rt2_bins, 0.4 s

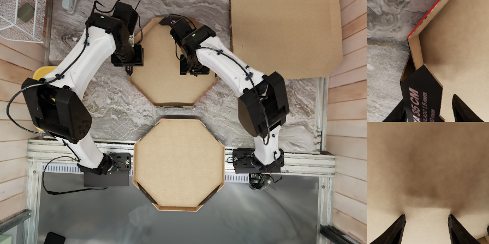R 357 -57 15, -2 0 -100, -1 -100 0, 59. L 387 180 39, -1 4 -100, 0 -100 -4, 57. Camera 139 -13 739, 2 0 -100, -3 -100 0

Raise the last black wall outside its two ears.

0 128 128 128 128 128 128 90 127 128 128 128 129 127 101
